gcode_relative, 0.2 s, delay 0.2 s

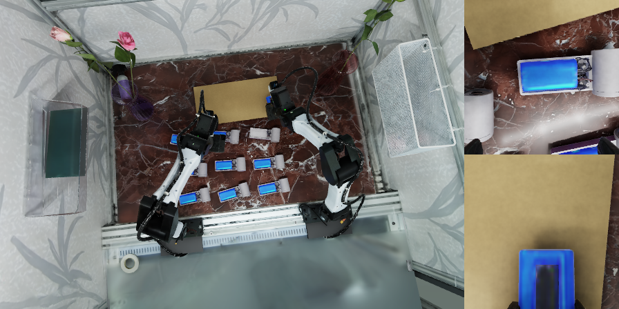R 474 -150 24, 51 8 -86, 17 -98 1, 37. L 334 133 102, 25 -14 -96, -24 -97 8, 86. Camera 108 72 1103, 16 -2 -99, -11 -99 0

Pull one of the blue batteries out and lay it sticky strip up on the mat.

T1 G91 G1 X0.1 Y0.1 Z1.9 A0.0 B0.0 C0.0 S49.9
T2 G91 G1 X-0.3 Y-2.8 Z-3.7 A0.6 B1.0 C0.7 S86.4
